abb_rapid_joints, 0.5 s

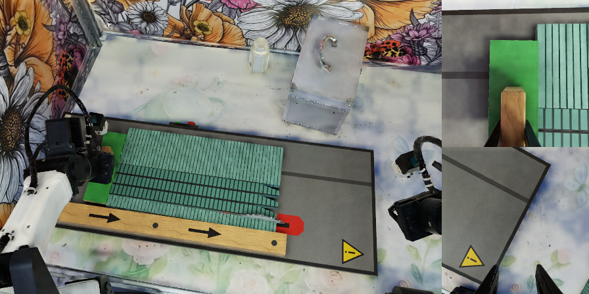R joints -7 51 50 -67 -10 -27, 195 -303 173, 41 11 -91, 35 -94 4, 38. L joints 11 79 45 -29 6 16, 314 344 91, 48 -2 -88, -12 -99 -4, 20. Camera -37 37 896, 45 3 -89, 3 -100 -2
T_ROB_R: MoveAbsJ [-7.4,50.9,50.5,-66.5,-9.6,-26.9], vmax, fine, tool0;
T_ROB_R: g_MoveTo 37.6;
T_ROB_L: MoveAbsJ [11.1,78.6,45.0,-29.0,6.1,16.5], vmax, fine, tool0;
T_ROB_L: g_MoveTo 19.9;

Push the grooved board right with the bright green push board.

T_ROB_R: MoveAbsJ [12.8,55.7,49.1,-65.6,-8.0,-31.9], vmax, fine, tool0;
T_ROB_R: g_MoveTo 37.4;
T_ROB_L: MoveAbsJ [8.6,77.1,43.4,-31.4,11.6,13.4], vmax, fine, tool0;
T_ROB_L: g_MoveTo 0.0;
